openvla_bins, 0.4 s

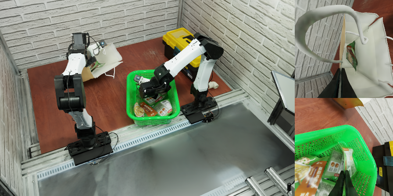R 11 -57 1321, -31 -7 95, 44 -89 8, 3. L -306 -223 1298, -5 -17 98, 54 82 17, 2. Camera 1025, 0 -70 -71

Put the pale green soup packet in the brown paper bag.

129 123 121 129 119 118 0 128 128 128 128 128 128 0
